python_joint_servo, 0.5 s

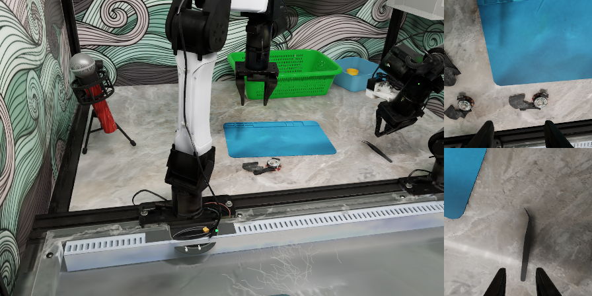R joints 33 44 30 -53 6 16, 158 -226 74, 38 11 -92, 28 -96 0, 31. L joints -41 95 85 -77 -1 -31, 230 108 152, 4 0 -100, -18 -98 -1, 52. Camera -662 364 557, 84 -17 -51, -18 -98 2
right.servo_j([0.575, 0.775, 0.517, -0.924, 0.103, 0.274])
right.gripper.move(0.031)
left.servo_j([-0.719, 1.660, 1.475, -1.351, -0.021, -0.539])
left.gripper.move(0.052)

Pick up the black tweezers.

right.servo_j([0.634, 0.723, 0.357, -0.744, 0.220, 0.434])
right.gripper.move(0.030)
left.servo_j([-0.907, 1.759, 1.227, -1.172, 0.161, -0.886])
